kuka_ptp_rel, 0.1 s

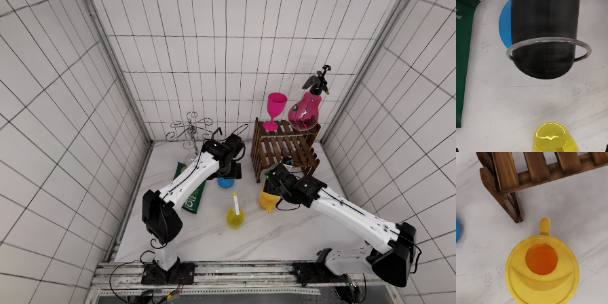R joints 44 78 70 -54 28 49, 286 -136 219, 64 -4 -77, -18 -98 -9, 75. L joints -38 105 107 -77 -9 -37, 329 84 222, 30 -5 -95, -1 -100 5, 92. Camera -117 84 894, 65 -2 -76, -1 -100 2

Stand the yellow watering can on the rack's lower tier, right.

R: PTP_REL {A1 2.15, A2 0.99, A3 -1.29, A4 -0.38, A5 -0.72, A6 3.23}
R: GRIP(74.4)
L: PTP_REL {A1 -0.05, A2 0.21, A3 0.27, A4 -0.14, A5 0.04, A6 -0.08}
L: GRIP(92.8)
